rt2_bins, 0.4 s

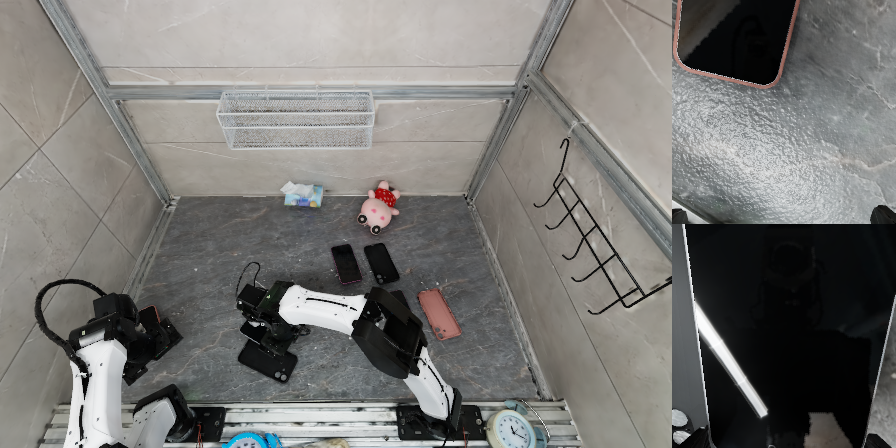R 180 71 42, 1 5 -100, 88 -48 -1, 71. L 137 365 93, 20 3 -98, 72 -69 12, 91. Camera -117 -57 888, 64 -1 -77, -1 -100 0

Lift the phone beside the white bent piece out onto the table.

0 155 129 126 129 128 108 71 130 159 127 157 114 102 0
